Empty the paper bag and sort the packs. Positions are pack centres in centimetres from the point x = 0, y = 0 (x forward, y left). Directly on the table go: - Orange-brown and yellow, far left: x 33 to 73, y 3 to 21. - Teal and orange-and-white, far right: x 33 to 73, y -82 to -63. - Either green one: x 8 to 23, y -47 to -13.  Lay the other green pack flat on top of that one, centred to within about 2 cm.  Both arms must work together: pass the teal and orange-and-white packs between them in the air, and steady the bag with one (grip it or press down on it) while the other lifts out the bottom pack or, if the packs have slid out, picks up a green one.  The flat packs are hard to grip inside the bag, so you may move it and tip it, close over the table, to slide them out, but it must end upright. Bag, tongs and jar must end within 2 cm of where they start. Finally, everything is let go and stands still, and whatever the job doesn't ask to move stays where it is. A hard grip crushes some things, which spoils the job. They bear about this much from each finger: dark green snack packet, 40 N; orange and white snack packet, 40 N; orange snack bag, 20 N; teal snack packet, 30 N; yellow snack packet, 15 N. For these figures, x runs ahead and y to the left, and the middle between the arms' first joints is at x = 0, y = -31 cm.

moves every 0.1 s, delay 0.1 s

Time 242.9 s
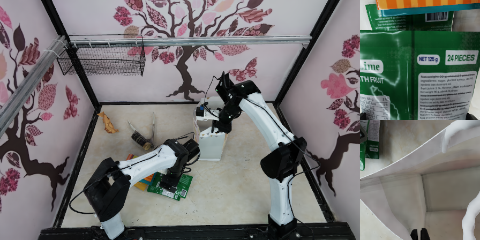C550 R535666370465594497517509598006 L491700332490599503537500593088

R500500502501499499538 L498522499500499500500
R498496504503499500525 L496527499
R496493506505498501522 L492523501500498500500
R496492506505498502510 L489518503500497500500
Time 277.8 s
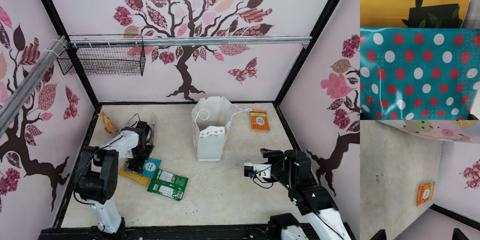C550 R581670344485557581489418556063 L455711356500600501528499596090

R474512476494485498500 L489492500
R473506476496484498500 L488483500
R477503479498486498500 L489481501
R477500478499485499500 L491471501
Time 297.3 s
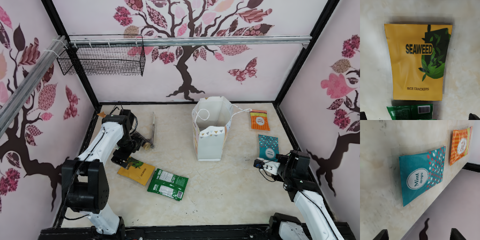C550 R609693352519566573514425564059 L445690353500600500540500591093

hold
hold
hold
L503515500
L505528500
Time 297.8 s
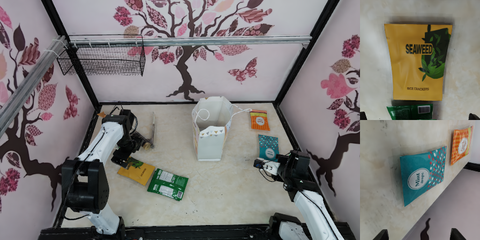C550 R609693352519566573515425564059 L445690353500600500540500591093

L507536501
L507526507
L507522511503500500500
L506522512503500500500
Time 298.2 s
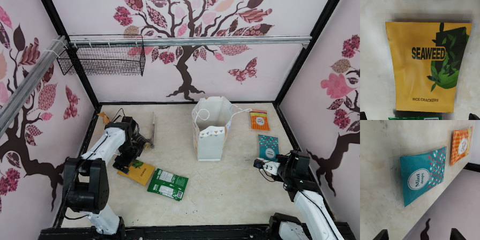C550 R609693352518566573515425564059 L446698350500600498541502591093

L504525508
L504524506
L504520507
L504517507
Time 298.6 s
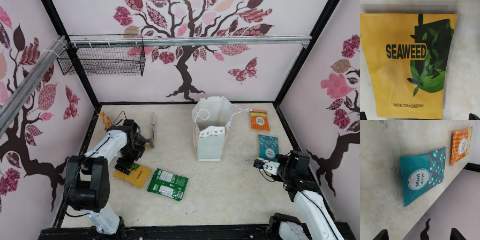C550 R609693352518566573515425564059 L446703351500600499541501591093

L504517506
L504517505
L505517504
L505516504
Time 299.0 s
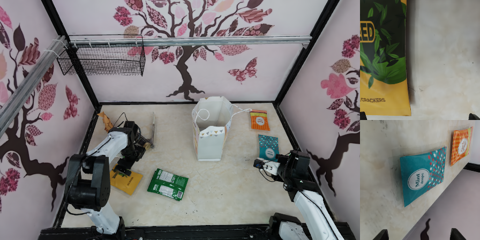C550 R609693352518566573515425564059 L446706352500600500541500591093

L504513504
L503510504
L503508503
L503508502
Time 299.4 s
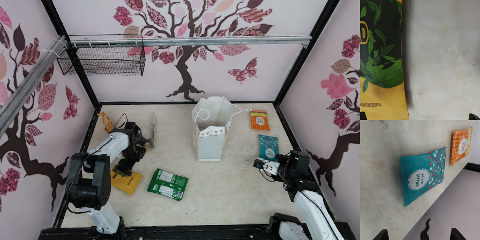C550 R609693352518566573515425564059 L446708352500600501542499591093

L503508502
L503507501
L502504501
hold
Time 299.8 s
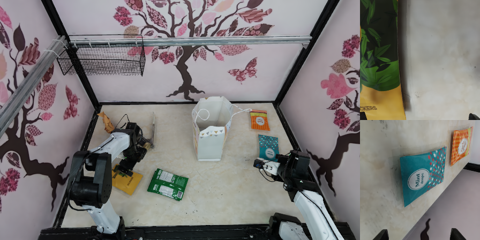C550 R609693352518566573515425564059 L447710352500600500541500591093

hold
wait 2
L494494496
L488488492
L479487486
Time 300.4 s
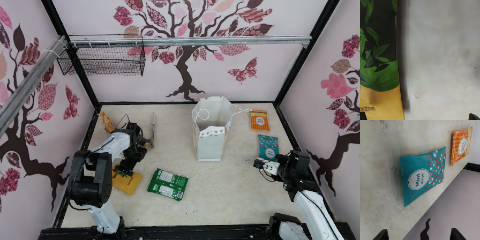C550 R609693352518566573515425564059 L447710353500600500540500591093

L473487481
L473489479
L479491482
L484496486500503500500
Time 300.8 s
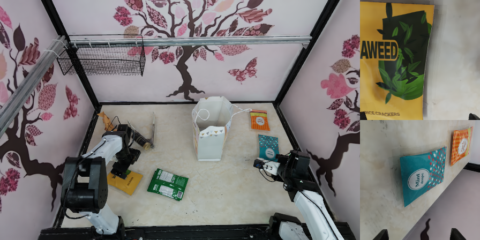C550 R609693352518566573515425564059 L440708348500600500538500592093

L487499489500503500500
L489500491
L490500494502503500500
L491498497503503500500
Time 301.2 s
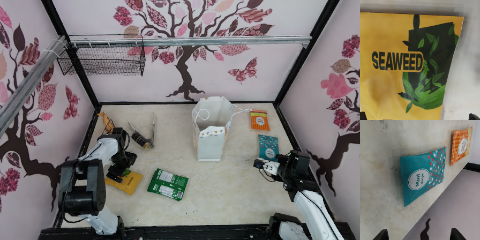C550 R609693352518566573515425564059 L436710344501600497539503592093

L491498498504502500500
L491498499504502500500
L492498499503502500500
L494496501503502500500
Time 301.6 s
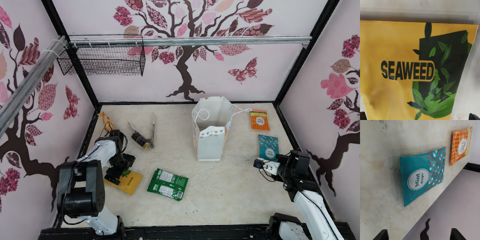C550 R609693352518566573515425564059 L434711343501600497539503592093

L496495502503502500500
L497495501503502500500
L497495501503502500500
L498495501
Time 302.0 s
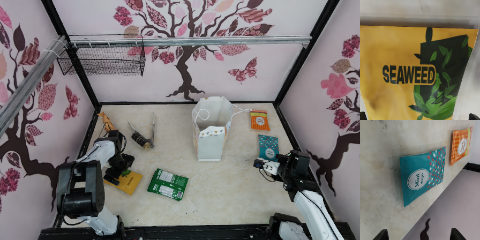C550 R609693352518566573515425564059 L434711343501600498540502592093

L499497501
hold
hold
hold
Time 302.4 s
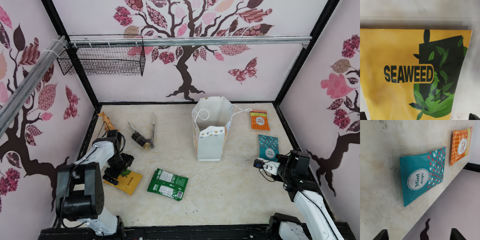C550 R609693352518566573515425564059 L433710343501600500541500591093

L501503497
L501505494
L501509494
L501511498
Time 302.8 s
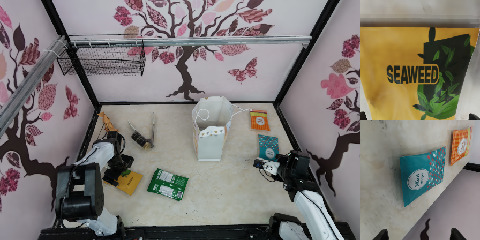C550 R609693352518566573515425564059 L433711341501600499541500591093

L501512502
L501513503
L501513503
L501514501
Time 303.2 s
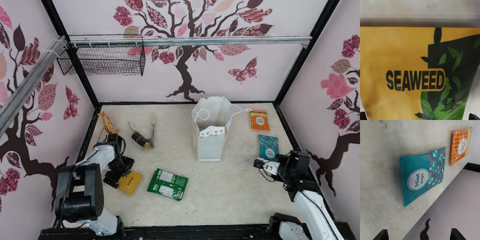C550 R609693352518566573515425564059 L433713341501600501541499591093

L501512501
L501509501
L501508501498500500495
L501507500498500500495
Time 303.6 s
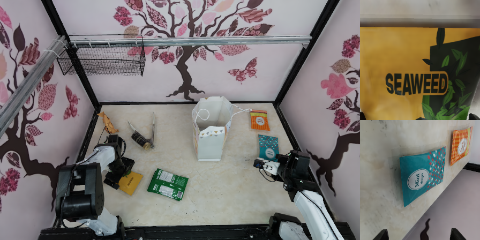C550 R609693352518566573515425564059 L433715341501600501541499591093

L501507500498500500495
L501506500498500500495
L501506500498500500495
L501505500499500500495
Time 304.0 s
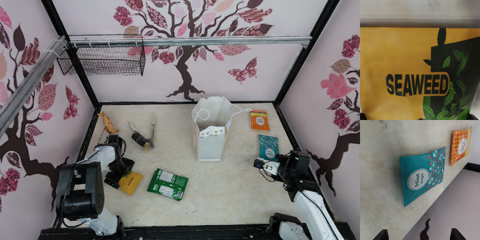C550 R609693352518566573515425564059 L433716341501600500541499591089

L501505500499500500508
L501505500
L501505500
L501505500
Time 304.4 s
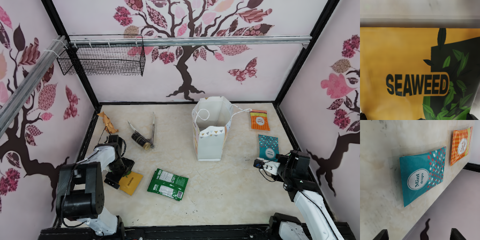C550 R609693352518566573515425564059 L433716341501600500541499591089

L501505500
L501505500
L501505500
L500505500
L501505500
L501505500
L501505500
L501505500
L501493500
L501480500
L500468501
L499457504
L492458516501496501500
L485465524500493501500
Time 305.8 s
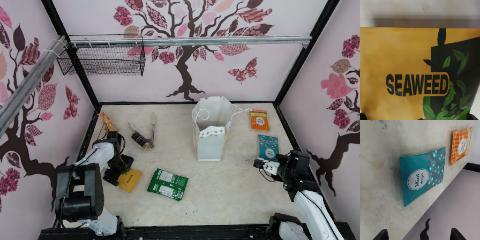C550 R609693352518566573515425564059 L433711342501600500541500591089

L483476521498493500500
L481488522496492500500
L480493524496491500500
L479494529498490500500
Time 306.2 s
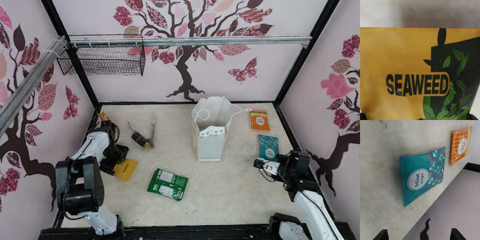C550 R609693352518566573515425564059 L428703352501600501535499594089

L477493534499489500500
L479493532499489500500
L481493529499490500500
L486493520499492500500
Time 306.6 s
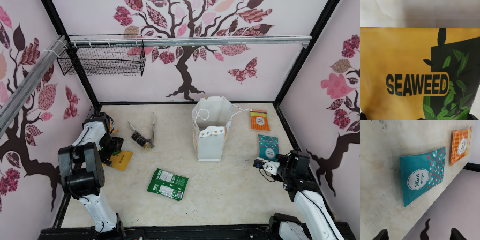C550 R609693352518566573515425564059 L420703363501600501527499596089

L489498512499494500500
L491501508499495500500
L492504507499496500500
L492504508499496500500
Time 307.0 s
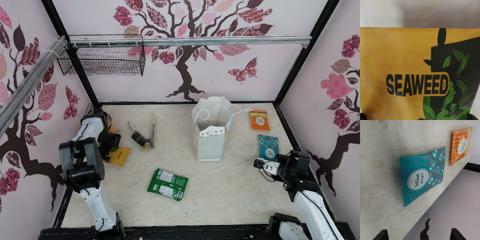C550 R609693352518566573515425564059 L417704367501600500523500597089

L493501509501497501500
L493500510502497501500
L493499511502497501500
L492501511501497501500
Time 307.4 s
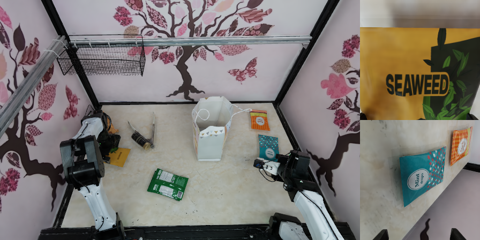C550 R609693352518566573515425564059 L416707368501600498521501598089

L492500510501497501500
L494498508502497501500
L496495507502498501500
L496494506502498501500
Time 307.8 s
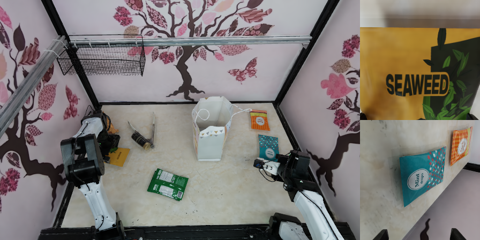C550 R609693352518566573515425564059 L415709369501600498521502598089

L497494505
L497494505
L497494505
L498496502
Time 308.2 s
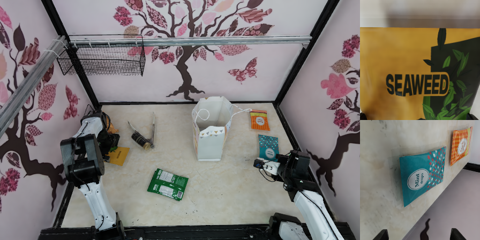C550 R609693352518566573515425564059 L414708371501600500520500598089

hold
L500501497
L500501497
L500501498
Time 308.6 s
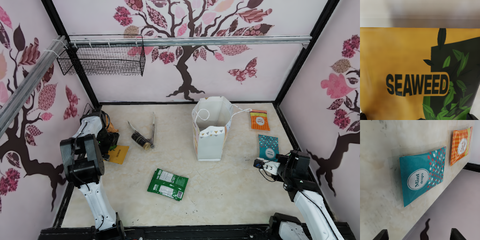C550 R609693352518566573515425564059 L414707371501600501519499598089

L500501498
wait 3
L499512499
L498523499
L498526498
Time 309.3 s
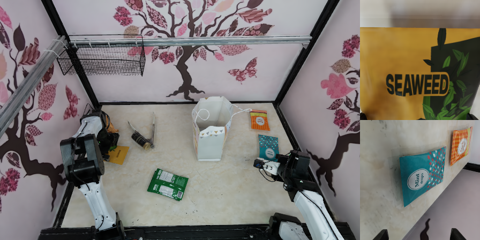C550 R609693352518566573515425564059 L414708371501600500519500598089

L499525498
L499515500
L499508502
L500505501502501500514
